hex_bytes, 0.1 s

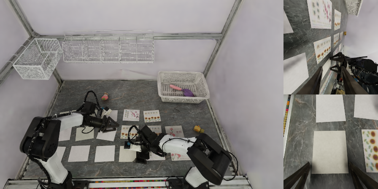R -29 864 275, -56 83 -1, 0 1 100, 91. L -151 807 405, 89 46 -2, 46 -89 1, 46. Camera 883, 1 78 63, 100 -1 0

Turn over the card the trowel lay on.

8008008008008008000007FF8037F97F68008007EC
